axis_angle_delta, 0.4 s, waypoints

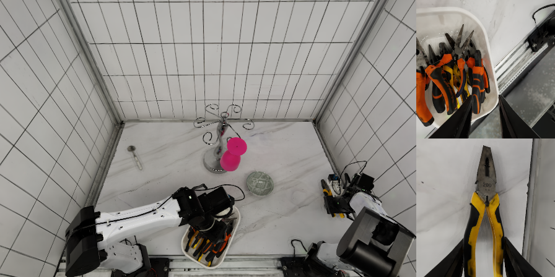R 219 -458 34, 32 -15 -94, -2 -99 16, 52. L 82 29 129, -9 -35 -93, -65 -69 32, 39. Camera -132 57 884, 65 0 -76, -1 -100 -1

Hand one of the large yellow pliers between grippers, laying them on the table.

right position: 0.4 1.0 -1.2; rotation: 0.91 -0.31 0.27 3.8; gripper: 1.1
left position: -0.4 -0.2 0.4; rotation: 0.31 -0.30 -0.90 2.3; gripper: 4.0
